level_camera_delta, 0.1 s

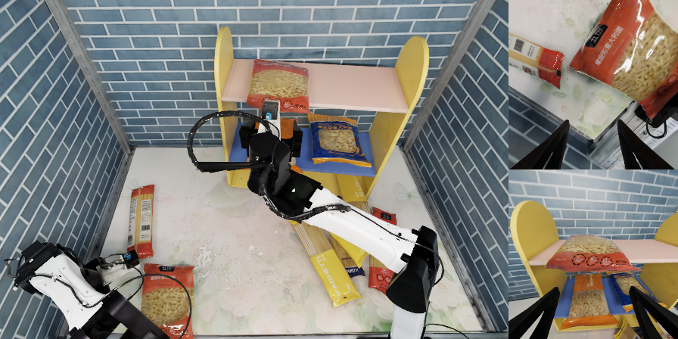R 45 466 532, 18 1 98, 98 -3 -17, 91. L -368 767 247, 15 97 20, 56 8 -82, 65. Camera 882, 0 77 64, 100 1 0

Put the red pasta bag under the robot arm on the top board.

R500500500500500500501 L518505491495501488499
